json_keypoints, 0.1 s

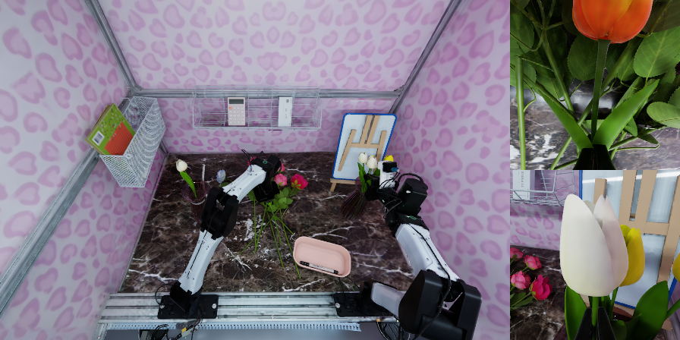R 378 -355 248, 95 18 -26, 18 -98 -2, 4. L 400 8 49, -1 -16 -99, 25 -95 16, 2. Camera -103 68 885, 63 0 -77, -1 -100 -1
{"right": {"points": [264.0, -375.9, 279.4, 375.8, -343.0, 248.2, 380.0, -366.2, 247.7]}, "left": {"points": [401.1, 28.0, 167.6, 403.0, -2.4, 51.0, 397.3, 19.0, 47.5]}}

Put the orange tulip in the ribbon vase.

{"right": {"points": [264.1, -375.9, 279.3, 376.2, -344.8, 248.1, 379.8, -364.5, 247.7]}, "left": {"points": [403.3, 35.4, 188.9, 413.1, 2.9, 73.4, 408.3, 21.9, 69.4]}}
